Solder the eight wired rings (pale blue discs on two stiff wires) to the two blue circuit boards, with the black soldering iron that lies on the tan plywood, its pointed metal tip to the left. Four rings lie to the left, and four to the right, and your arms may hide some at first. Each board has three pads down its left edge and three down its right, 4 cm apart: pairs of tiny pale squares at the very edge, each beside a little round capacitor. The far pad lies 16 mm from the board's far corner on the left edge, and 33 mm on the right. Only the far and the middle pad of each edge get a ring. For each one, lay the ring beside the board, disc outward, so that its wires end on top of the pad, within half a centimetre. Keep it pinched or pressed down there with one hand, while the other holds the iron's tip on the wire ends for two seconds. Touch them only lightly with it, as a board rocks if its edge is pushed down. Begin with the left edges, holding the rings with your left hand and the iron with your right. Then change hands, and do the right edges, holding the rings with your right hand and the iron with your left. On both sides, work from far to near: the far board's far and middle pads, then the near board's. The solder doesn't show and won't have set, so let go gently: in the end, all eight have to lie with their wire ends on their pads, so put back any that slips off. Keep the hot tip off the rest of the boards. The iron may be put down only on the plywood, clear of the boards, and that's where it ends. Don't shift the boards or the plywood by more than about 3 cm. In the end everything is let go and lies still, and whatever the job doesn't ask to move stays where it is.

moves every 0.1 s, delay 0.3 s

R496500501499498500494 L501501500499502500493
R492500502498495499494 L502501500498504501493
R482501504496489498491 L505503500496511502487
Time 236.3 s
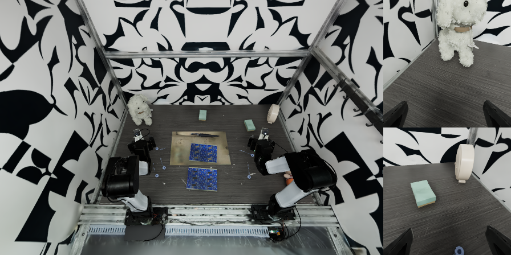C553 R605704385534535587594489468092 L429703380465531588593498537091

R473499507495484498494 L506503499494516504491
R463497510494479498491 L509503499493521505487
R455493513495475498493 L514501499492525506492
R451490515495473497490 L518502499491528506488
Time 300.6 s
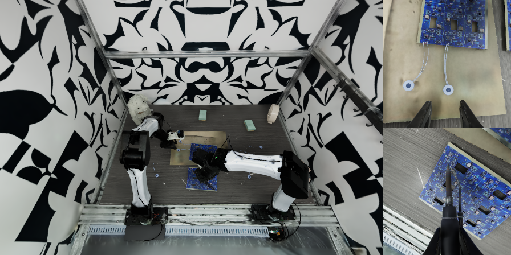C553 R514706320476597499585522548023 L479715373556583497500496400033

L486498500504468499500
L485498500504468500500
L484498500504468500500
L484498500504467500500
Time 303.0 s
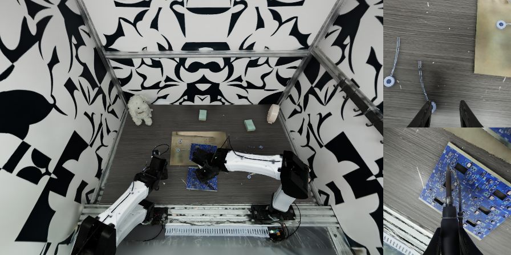C553 R514706320476597499585522548023 L460717334493583556598497518033

L488504499502487503500
L490505501502491503500
L492505503502494503500
L494504504502496503500
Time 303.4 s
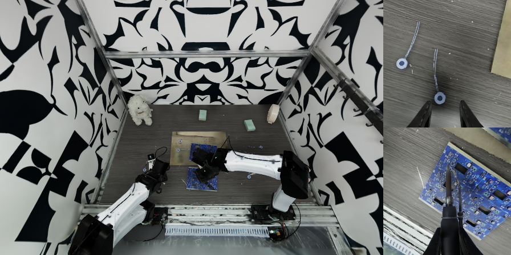C553 R514706320476597499585522548023 L457718331485583554595497531033

L495503506503496503500
L496502508504496503500
L496502508504497503500
L496501509504497503500
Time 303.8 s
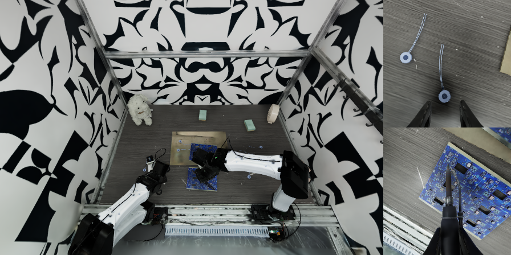C553 R514706320476597499585522548023 L456721330483583553594497534033

L497499509504497502500
L497497509504497502500
L496497508504497503500
L496497507504498503500
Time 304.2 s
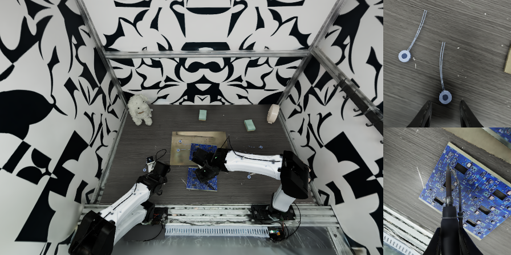C553 R514706320476597499585522548023 L456722330483583553594497535033

L496497507504497503500
L497497506503498502500
L498498504
L499498503
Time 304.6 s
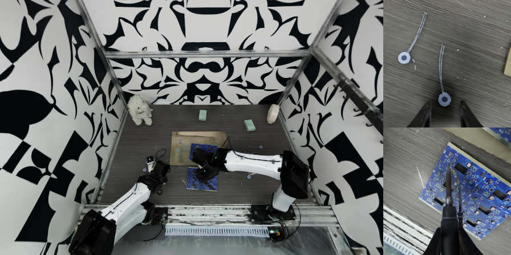C553 R514706320476597499585522548023 L456722331482582554593497536033

L500499502
L500499501
hold
hold
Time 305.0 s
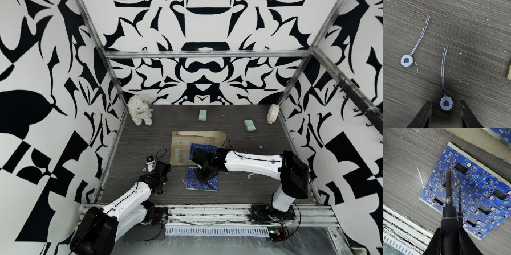C553 R514706320476597499585522548023 L455722332479582554593499537033

hold
L501501500
L501502500
L501506500
L500510499
L500512498
L500511498
L501507500
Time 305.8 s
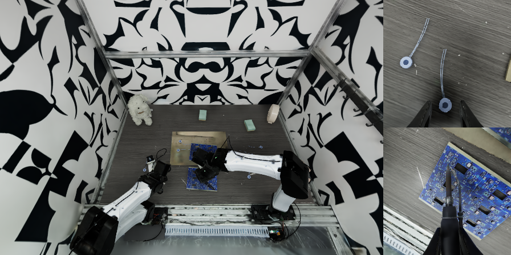C553 R514706320476597499585522548023 L455722332479581555593499537033

L501504501
L501503501
L500503499
L500503499
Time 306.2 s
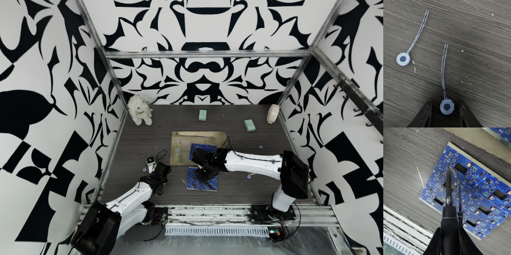C553 R514706320476597499585522548023 L455725332479581554593499537033

L500503498
L500502498499500500495
L500502498499500500495
L500502498499500500494
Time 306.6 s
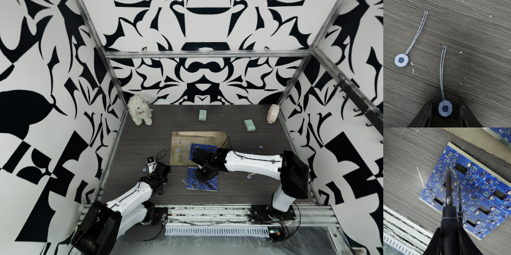C553 R514706320476597499585522548023 L455725332479581555593499537033

L500502498499500500494
L500502498499500500494
L500502498499500500494
L501502498499500500494
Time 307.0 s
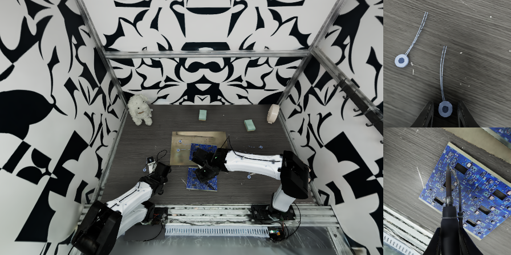C553 R514706320476597499585522548023 L455725332479581555593499537025

L501502498499501500494
L501502499499501499494
L501501499499501499494
L501502498499501499494
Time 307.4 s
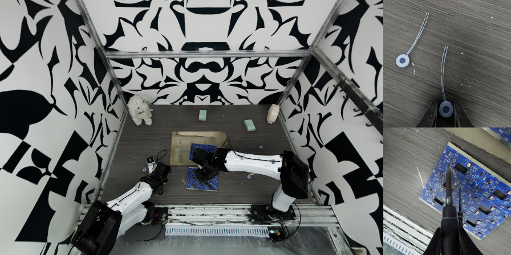C553 R514706320476597499585522548023 L455725332478581555593499538019

L501502498499501500495
L501502498499501500495
L500497498499501500507
L500492498
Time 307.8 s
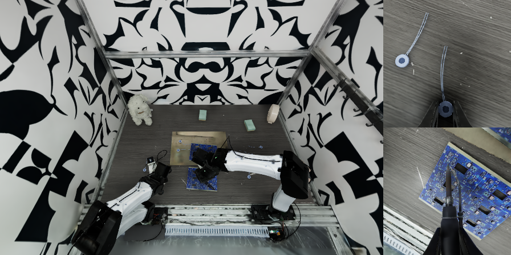C553 R514706320476597499585522548023 L455725332479580555593499538016

L500481498
L500471499
L500472503
L499477505
L498487503
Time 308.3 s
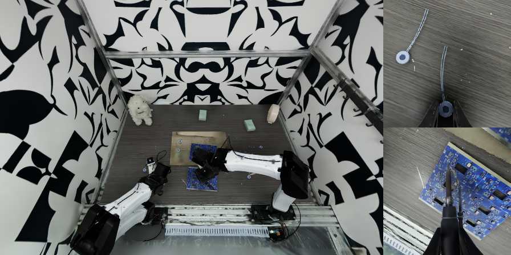C553 R514706320476597499585522548023 L455724331480582554593498537017

L498489504
L500488507503499501500
L500487509504499500500
L502487509504501500500
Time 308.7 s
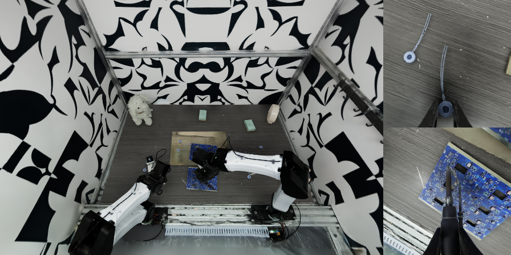C553 R514706320476597499585522548023 L455721330480583552593500537017

L502490508504504501500
L504495506503511501500
L507497505502517501500
L510499506501523501500
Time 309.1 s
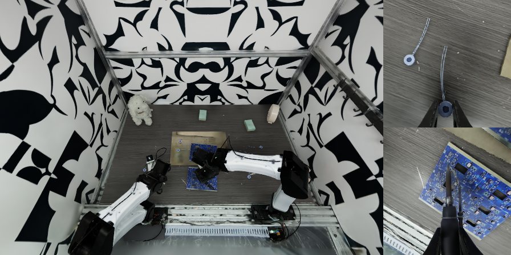C553 R514706320476597499585522548023 L456719331481582554593498536017

L513502505500527501500
L515504505500530501500
L518504505501532501500
L520503506502533500500
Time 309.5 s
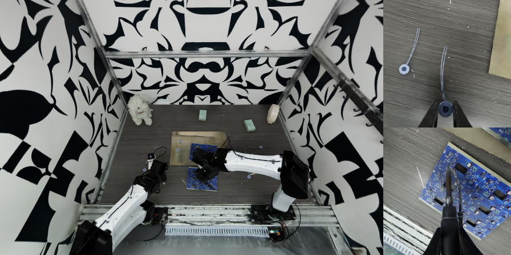C553 R514706320476597499585522548023 L457717333490581558598498520017

L521502507502534500500
L521501507503534500500
L521499507504534499500
L522499508504534499500
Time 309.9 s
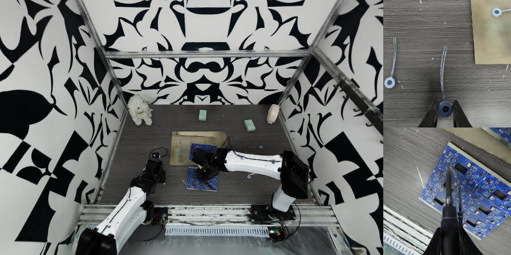C553 R514706320476597499585522548023 L460717333503582558600499496017

L522498508504534498500
L523496509505535498500
L523490512507535497500
L523487514508535496500
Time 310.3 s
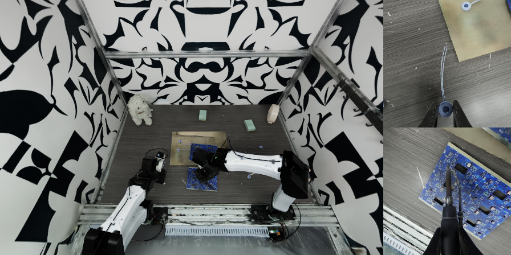C553 R514706320476597499585522548023 L463719334521583553594499465017

L523488513508535496500
L522489512508534496500
L522490510507534496500
L521491508507534495500
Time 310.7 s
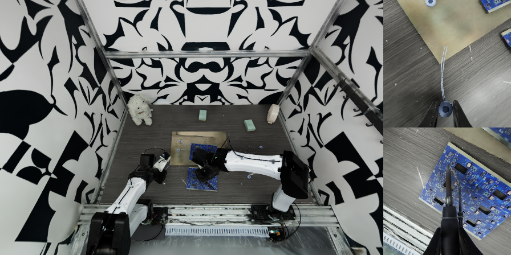C553 R514706320476597499585522548023 L467719335534583544581497442017

L520492506505533495500
L520494503504533495500
L520495501503533495500
L519496499502533495500
